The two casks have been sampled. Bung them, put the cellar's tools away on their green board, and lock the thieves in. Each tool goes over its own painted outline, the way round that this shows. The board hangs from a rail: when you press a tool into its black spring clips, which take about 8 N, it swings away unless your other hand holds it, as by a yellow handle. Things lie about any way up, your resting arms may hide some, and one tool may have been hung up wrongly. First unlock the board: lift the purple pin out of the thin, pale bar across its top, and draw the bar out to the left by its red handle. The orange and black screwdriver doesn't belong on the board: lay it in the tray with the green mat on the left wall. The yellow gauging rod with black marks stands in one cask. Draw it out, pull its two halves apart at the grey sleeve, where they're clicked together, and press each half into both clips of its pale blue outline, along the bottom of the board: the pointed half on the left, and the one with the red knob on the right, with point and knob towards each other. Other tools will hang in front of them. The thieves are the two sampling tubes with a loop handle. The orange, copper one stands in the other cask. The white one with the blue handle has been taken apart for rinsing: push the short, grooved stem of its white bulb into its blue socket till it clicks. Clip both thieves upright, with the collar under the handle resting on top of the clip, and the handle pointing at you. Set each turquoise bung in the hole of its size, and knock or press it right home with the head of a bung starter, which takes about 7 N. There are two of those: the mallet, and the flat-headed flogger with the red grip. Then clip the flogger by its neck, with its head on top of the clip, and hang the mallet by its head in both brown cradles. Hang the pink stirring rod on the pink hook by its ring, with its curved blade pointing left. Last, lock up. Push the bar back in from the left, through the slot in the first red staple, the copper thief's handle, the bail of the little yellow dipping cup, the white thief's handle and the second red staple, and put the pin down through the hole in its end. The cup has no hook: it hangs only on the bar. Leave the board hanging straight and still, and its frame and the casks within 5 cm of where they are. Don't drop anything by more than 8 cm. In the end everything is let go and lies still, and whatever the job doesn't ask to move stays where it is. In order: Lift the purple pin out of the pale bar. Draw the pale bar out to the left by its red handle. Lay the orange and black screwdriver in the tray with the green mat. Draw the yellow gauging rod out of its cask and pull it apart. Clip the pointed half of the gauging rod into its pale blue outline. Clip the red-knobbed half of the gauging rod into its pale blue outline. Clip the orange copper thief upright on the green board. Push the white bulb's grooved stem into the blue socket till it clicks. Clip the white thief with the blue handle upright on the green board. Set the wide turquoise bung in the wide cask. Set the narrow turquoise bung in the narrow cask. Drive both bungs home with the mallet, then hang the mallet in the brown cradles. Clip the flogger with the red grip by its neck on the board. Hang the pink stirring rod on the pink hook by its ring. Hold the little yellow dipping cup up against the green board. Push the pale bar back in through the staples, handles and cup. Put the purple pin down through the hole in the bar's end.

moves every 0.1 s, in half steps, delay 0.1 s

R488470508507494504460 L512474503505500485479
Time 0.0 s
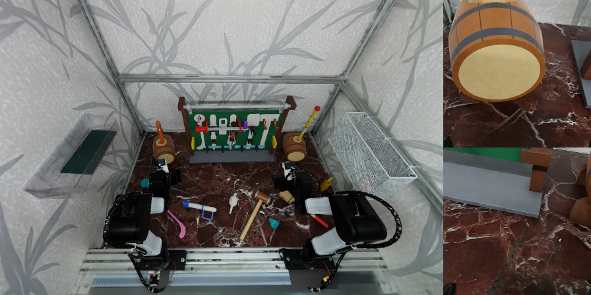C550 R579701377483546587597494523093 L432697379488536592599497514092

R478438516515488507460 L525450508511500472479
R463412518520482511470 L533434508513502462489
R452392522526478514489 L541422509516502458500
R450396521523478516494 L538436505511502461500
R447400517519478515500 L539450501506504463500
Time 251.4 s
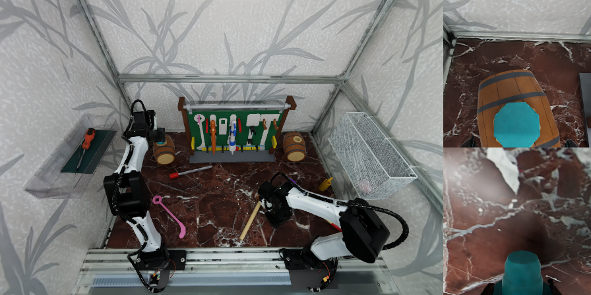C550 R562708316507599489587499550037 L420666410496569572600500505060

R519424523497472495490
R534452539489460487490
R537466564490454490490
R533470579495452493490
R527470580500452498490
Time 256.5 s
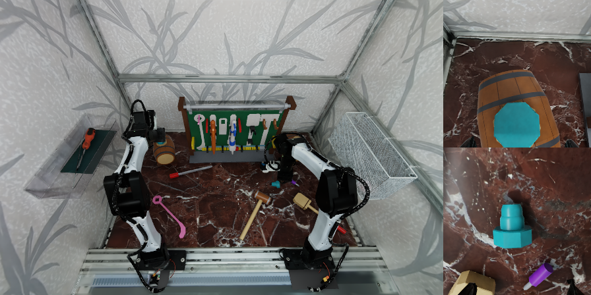C550 R578696368512599500522497598065 L420666410496569572600500505060

R494458492511556507500
R495458497512560509500
R496462499514562509500
R496466501514564509500
R495480503514564509500
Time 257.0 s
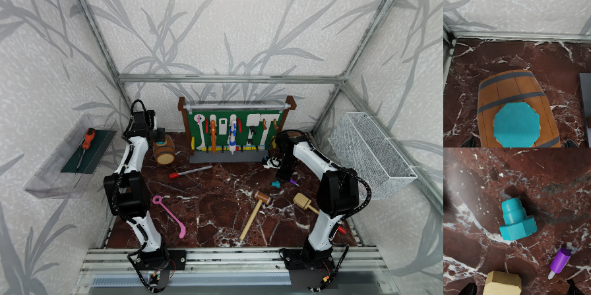C550 R578694366510599498551496586065 L420666410496569572600500505060

R494492507516564510500
R494494507516564510500
R497492505516564510500
R497488505514564509500
R497486505514564509500
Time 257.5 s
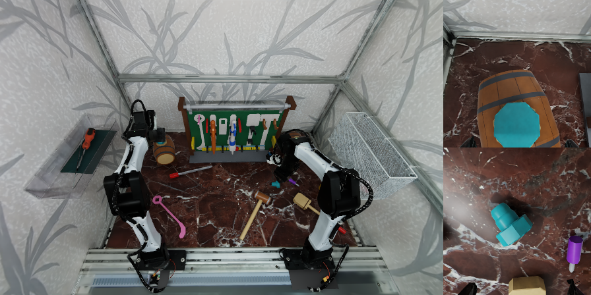C550 R578694367507600499580495560065 L420666410496569572600500505060

R497486505514564509500
R497488503514564511500
R497486503512564511500
R497486503512564511500
R497486505512564509500
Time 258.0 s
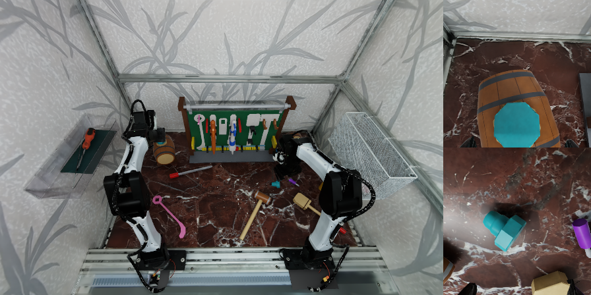C550 R579695367504600499595496531065 L420666410496569572600500505060

R495486505512564509500
R497486505512564509500
R497488503510564509500
R499488504510564510500
R499488504508564510500
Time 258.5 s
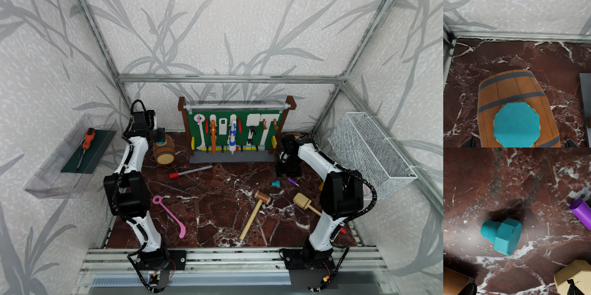C550 R580695367502600499600498492065 L420666410496569572600500505060

R499486506508564510500
R497486505508564508500
R497476514512564509500
R495466521514564509500
R497464524516564510500
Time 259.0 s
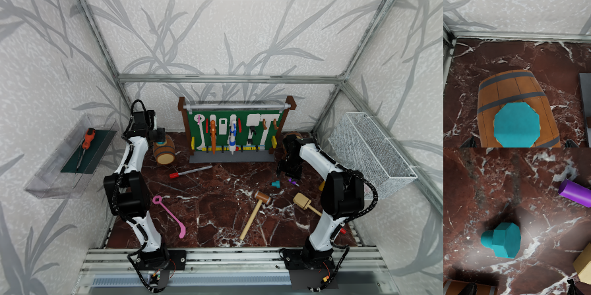C550 R581695367499600498591501458065 L420666410496569572600500505060

R496462528516564510500
R497462524514564511500
R497464522512564511500
R498468518510564510500
R497470514508564510500
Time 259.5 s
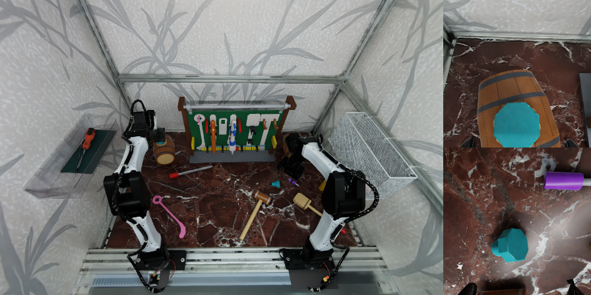C550 R581694368495600500572504431065 L420666410496569572600500505060

R496478507506564510500
R498484502502564509500
R498490498500564508500
R499496494498564508500
R500500492498564508500
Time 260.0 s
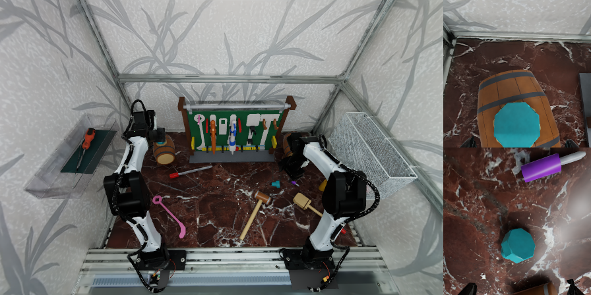C550 R582694368492600500540503408065 L420666410496569572600500505060

R497502493499564506500
R496500499501564506500
R495498505503564507500
R496502507505558507500
R496504507505554507500
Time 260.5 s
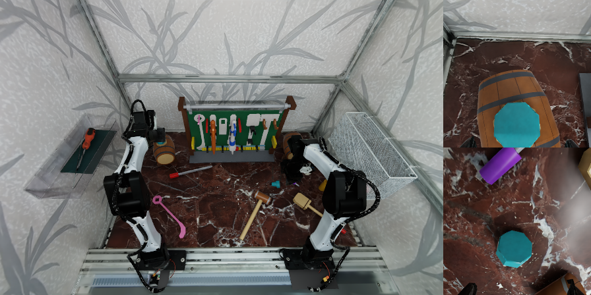C550 R582697366489599497505498400065 L420666410496569572600500505060

R494504507505548505500
R494496509507534504500
R496492509508522502500
R496488507508514502500
R497488505508508502500
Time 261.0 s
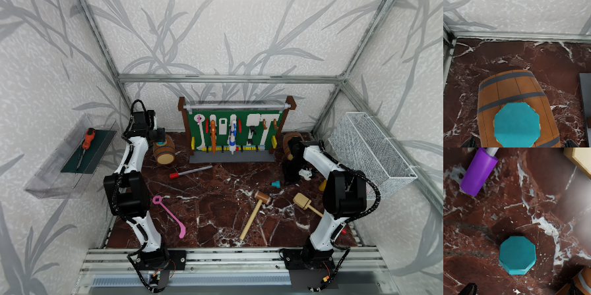C550 R582698366487599498487497401065 L420666410496569572600500505060

R497488505508506502500
R497488505508506502500
R499490504508504502500
R500492502506502501500
hold
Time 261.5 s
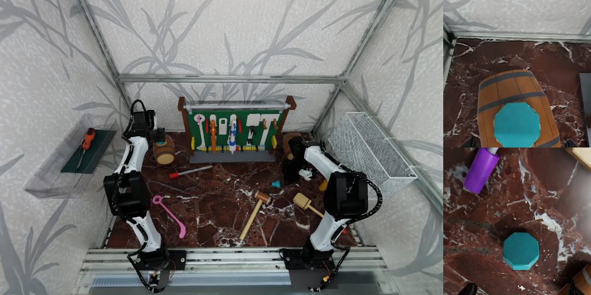C550 R581697366487599502484500401065 L420666410496569572600500505060

hold
hold
hold
hold
R494520499
R488540499
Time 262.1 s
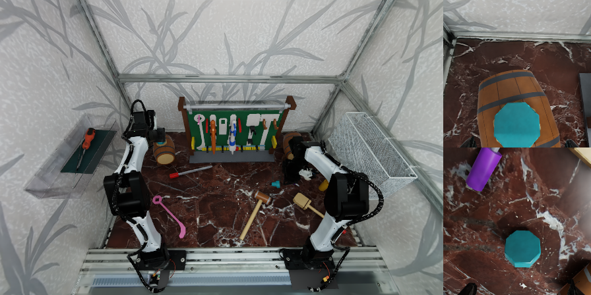C550 R581697367486599503484500401065 L420666410496569572600500505060

R483554502
R482556508
R483546512
R483546511500500500495
R486544507500500500495
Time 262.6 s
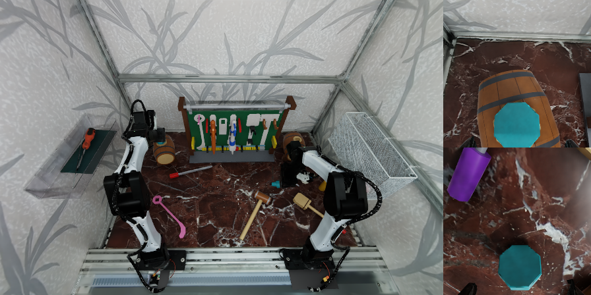C550 R580704366486599503483501401064 L420666410496569572600500505060

R489542504
R489540504
R489532504
R489530504
R489530502
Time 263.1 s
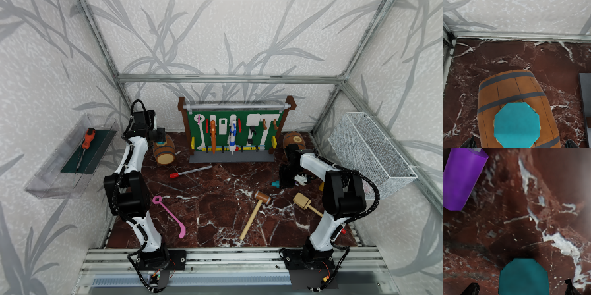C550 R580709367486599505482503402061 L420666410496569572600500505060

R488534499494496499500
R488534497494496499500
R491530496494496499493
R493522496494498499493
R493518496
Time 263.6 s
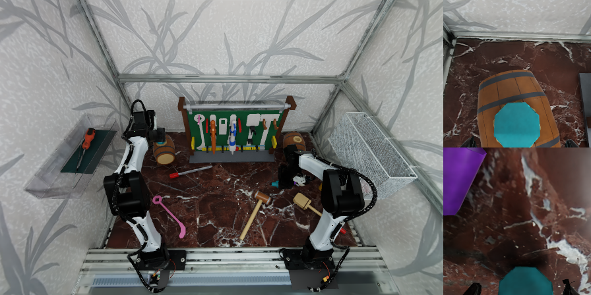C550 R579711367486599505482502402056 L420666410496569572600500505060

R493518496
R493518496
R493518496
R493514496496498499460
R496506499498498500460
